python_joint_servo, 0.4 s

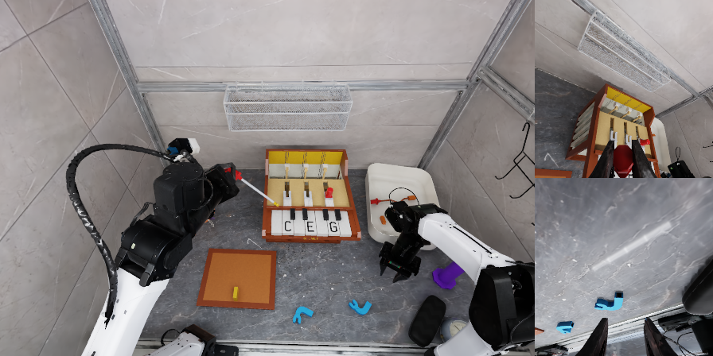R joints 12 97 71 -76 -9 42, 239 -229 96, -23 12 -97, -51 -86 2, 34. L joints -21 61 92 -46 -9 -42, 292 222 468, 94 -20 -26, 0 -79 61, 17. Camera -102 92 877, 67 7 -73, 8 -100 -2
right.servo_j([0.204, 1.686, 1.236, -1.331, -0.156, 0.726])
right.gripper.move(0.034)
left.servo_j([-0.371, 1.071, 1.612, -0.811, -0.166, -0.724])
left.gripper.move(0.017)

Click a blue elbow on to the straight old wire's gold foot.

right.servo_j([0.320, 1.592, 1.084, -1.255, -0.242, 0.940])
right.gripper.move(0.035)
left.gripper.move(0.000)
